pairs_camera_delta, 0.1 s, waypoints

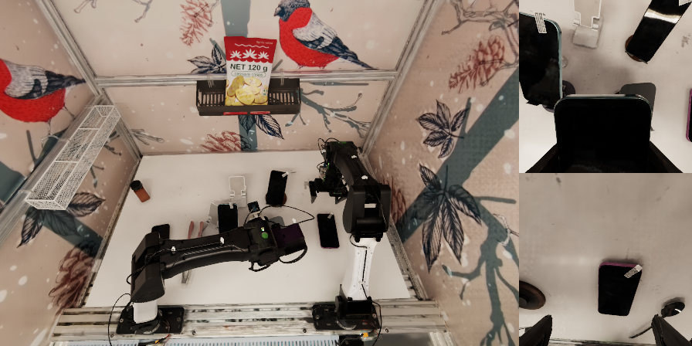R 252 107 929, -4 74 67, 100 3 3, 91. L 5 197 774, -7 1 100, 96 -26 7, 71. Camera 902, -2 -63 -78

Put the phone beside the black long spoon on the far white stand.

R: position x=+16 y=+27 z=+1 rotation rx=-7.1 ry=+2.2 rz=-0.8 grip=+1 | L: position x=-14 y=+13 z=+0 rotation rx=-1.2 ry=-6.9 rz=+0.3 grip=-15
